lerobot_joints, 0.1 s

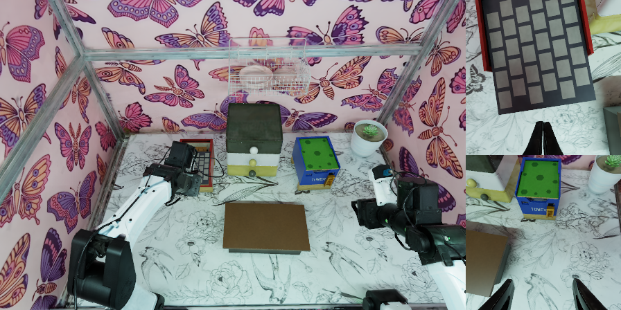R joints 3 45 56 -55 -4 -3, 237 -282 254, 70 10 -70, 13 -99 0, 61. L joints -15 87 68 -43 -6 -3, 365 221 160, 48 -3 -88, -18 -98 -6, 0. Camera -123 71 906, 64 0 -77, -1 -100 -1
{"right_j1.pos": 2.8, "right_j2.pos": 45.2, "right_j3.pos": 56.0, "right_j4.pos": -55.3, "right_j5.pos": -3.5, "right_j6.pos": -3.4, "right_grip.pos": 65, "left_j1.pos": -15.3, "left_j2.pos": 87.2, "left_j3.pos": 68.3, "left_j4.pos": -43.2, "left_j5.pos": -6.0, "left_j6.pos": -2.6, "left_grip.pos": 0}

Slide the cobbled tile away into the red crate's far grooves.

{"right_j1.pos": 2.8, "right_j2.pos": 45.2, "right_j3.pos": 56.0, "right_j4.pos": -55.3, "right_j5.pos": -3.5, "right_j6.pos": -3.4, "right_grip.pos": 65, "left_j1.pos": -15.2, "left_j2.pos": 92.5, "left_j3.pos": 76.7, "left_j4.pos": -55.8, "left_j5.pos": -4.7, "left_j6.pos": -12.0, "left_grip.pos": 0}
